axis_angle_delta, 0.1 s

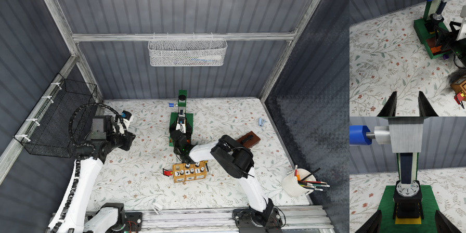R 453 10 114, 98 -10 -14, -11 -99 -2, 72. L 296 248 244, 65 -30 -70, -42 -91 0, 28. Camera -122 54 880, 63 -1 -77, -2 -100 -1

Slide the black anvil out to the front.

right position: 1.5 -0.1 -0.4; rotation: -0.81 0.45 0.38 0.7; gripper: 7.2
left position: 0.0 0.0 0.0; rotation: -0.66 -0.36 0.66 0.1; gripper: 2.8
